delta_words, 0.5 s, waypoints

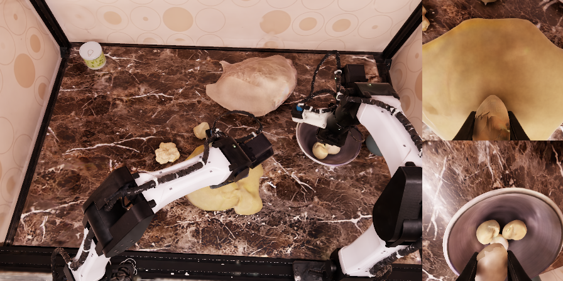R 312 754 365, -3 99 13, 40 -11 91, 32. L 32 805 272, -9 96 27, 94 -1 34, 34. Camera 866, 0 91 42, 100 0 0

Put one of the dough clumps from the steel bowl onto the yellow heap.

R right 0 tipaway 0 close 2 L right 0 tipaway 0 open 10
